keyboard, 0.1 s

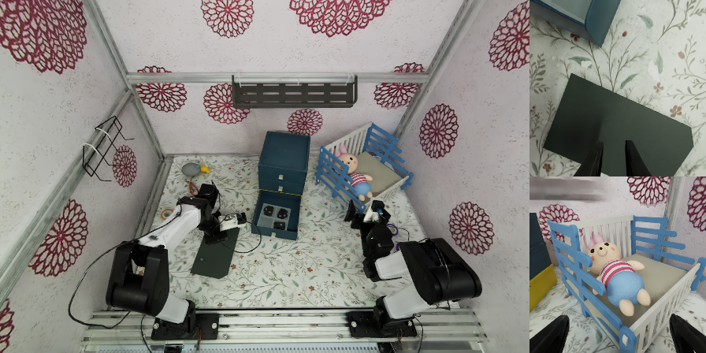R 368 739 478, 14 4 99, 99 1 -14, 94. L -150 804 386, 27 96 10, 24 3 -97, 21. Camera 882, 0 77 64, 100 0 0

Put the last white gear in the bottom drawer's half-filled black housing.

L> a15 f4 s10 i1 q1
